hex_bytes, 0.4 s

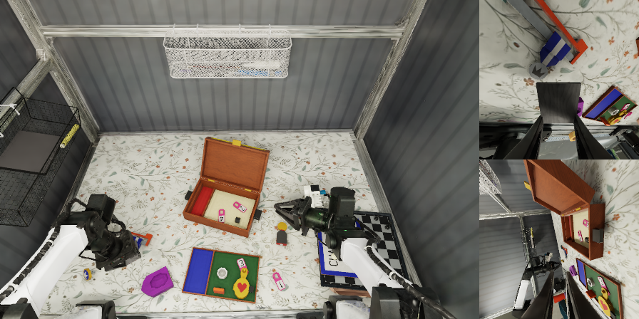R 115 723 406, -83 30 47, 22 95 -21, 20. L -318 802 287, 23 97 3, 87 -22 44, 45. Camera 882, 0 77 63, 100 0 0

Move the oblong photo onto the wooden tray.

800800800800800800CB78989B487E65973F963FFF
